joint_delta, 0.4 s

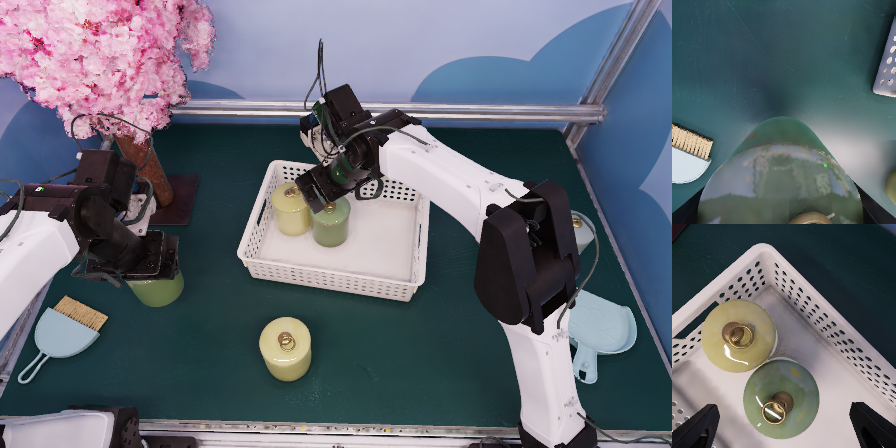R joints 36 122 113 -48 0 -2, 436 14 143, 41 30 -86, 61 -79 2, 93. L joints -2 72 58 -60 -2 -5, 255 300 142, 28 2 -96, 5 -100 0, 79. Camera -104 -6 751, 60 1 -80, 2 -100 0

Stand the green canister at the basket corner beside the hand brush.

R497515498503492501501 L609505395668512544459
